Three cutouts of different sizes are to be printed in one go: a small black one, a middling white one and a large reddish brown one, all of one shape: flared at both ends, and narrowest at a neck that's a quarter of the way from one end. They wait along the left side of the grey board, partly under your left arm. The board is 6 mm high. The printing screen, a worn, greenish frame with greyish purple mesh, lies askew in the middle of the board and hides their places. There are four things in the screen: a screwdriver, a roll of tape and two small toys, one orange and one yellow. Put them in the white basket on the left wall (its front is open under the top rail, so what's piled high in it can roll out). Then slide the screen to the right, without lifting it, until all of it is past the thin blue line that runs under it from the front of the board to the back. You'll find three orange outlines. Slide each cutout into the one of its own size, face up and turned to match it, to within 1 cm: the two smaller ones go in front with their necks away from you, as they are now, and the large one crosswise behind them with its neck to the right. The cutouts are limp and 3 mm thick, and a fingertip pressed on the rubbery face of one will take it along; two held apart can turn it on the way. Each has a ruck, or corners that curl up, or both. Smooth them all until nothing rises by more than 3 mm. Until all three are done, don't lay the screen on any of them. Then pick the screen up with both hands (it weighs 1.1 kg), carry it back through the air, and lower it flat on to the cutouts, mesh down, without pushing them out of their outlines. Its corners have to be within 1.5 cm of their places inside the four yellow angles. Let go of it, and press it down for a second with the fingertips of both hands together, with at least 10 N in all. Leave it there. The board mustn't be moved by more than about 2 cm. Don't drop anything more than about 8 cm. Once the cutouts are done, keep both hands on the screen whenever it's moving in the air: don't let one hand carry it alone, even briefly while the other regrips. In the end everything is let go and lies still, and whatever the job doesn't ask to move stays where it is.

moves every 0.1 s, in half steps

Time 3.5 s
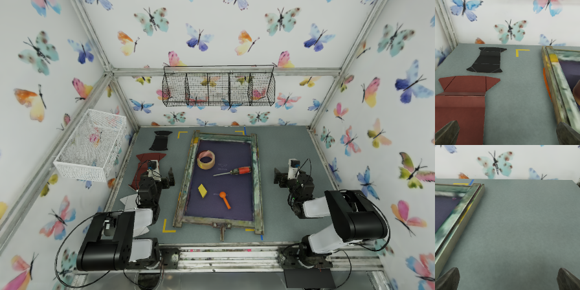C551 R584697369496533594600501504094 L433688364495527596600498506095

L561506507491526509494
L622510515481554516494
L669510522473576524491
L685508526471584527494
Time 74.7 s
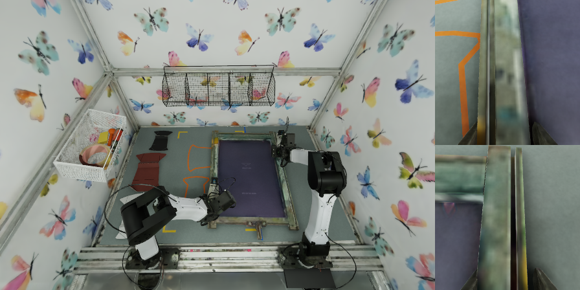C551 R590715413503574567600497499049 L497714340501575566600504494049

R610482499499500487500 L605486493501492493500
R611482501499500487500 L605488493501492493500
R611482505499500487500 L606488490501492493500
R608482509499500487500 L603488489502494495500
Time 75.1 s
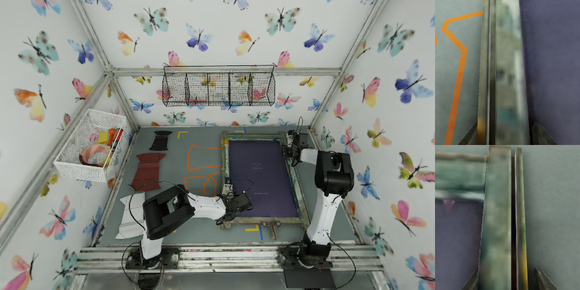C551 R605714413505574567600494499049 L513714340500575566600503497049

R603484511499498489500 L602488487502494495500
R601486512500498491500 L600488486503494496500
R603488511500498491500 L598490487503494496500
R604490511500498491500 L599492484503494496500
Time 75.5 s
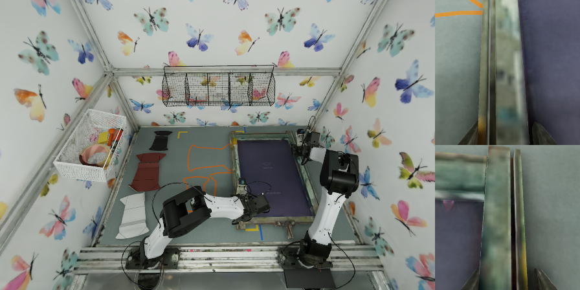C551 R618714414506574567600491501049 L528713339499575567600502498049

R604488511499498489500 L599492484501494497500
R605490508499498489500 L596492483
R603490507498500490500 L592492483
R600490506498498492500 L586494481502496499500
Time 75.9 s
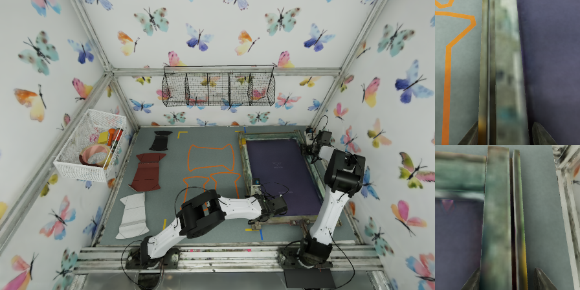C551 R632713416507573567599488502049 L544713339499574567600501500049

R591490506498500492500 L573496486
R583490503498500492500 L559498490
R572490502499500494500 L542500496501496502500
R564490501499500494500 L531500501
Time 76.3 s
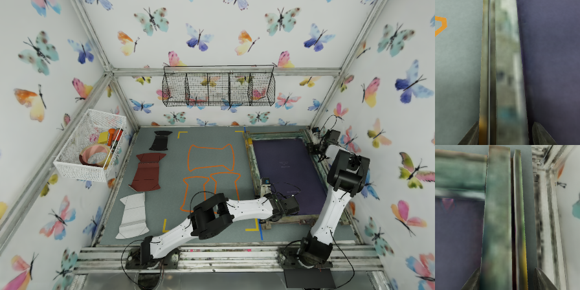C551 R640713417507574567599487505049 L553712339498574567600501501049

R555490499499502494500 L520500504
R548490499499504494500 L511500506
R541490498499506494500 L508500503
R541490498502506495500 L508500498
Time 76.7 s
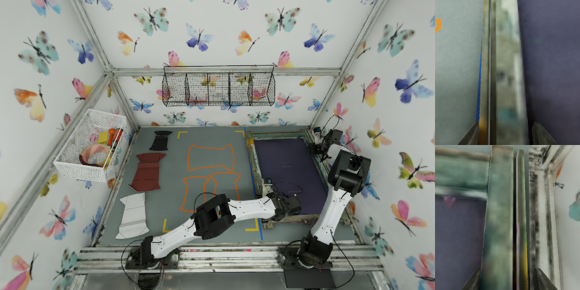C551 R642713417506574567599487506049 L555712340498574567600502502049

R540490496502506495500 L509500500
R540490496502508495500 L508500498
R540490496502508495500 L509500500
R540490496502508495500 L509500500
